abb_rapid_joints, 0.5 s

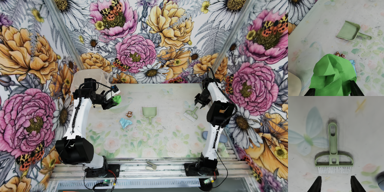R joints -12 133 125 -87 -3 33, 423 -385 90, -7 7 -100, -71 -70 0, 41. L joints 6 86 90 -67 37 60, 345 235 262, 41 -56 -72, -87 -48 -11, 45. Camera -125 56 884, 64 -1 -77, -1 -100 0
T_ROB_R: MoveAbsJ [-12.3,132.8,124.8,-86.5,-3.0,33.3], vmax, fine, tool0;
T_ROB_R: g_MoveTo 41.1;
T_ROB_L: MoveAbsJ [6.1,86.4,89.8,-67.2,37.1,60.1], vmax, fine, tool0;
T_ROB_L: g_MoveTo 45.1;

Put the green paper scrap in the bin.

T_ROB_R: g_MoveTo 41.9;
T_ROB_L: MoveAbsJ [19.0,92.6,99.6,-42.7,44.9,26.9], vmax, fine, tool0;
T_ROB_L: g_MoveTo 0.0;
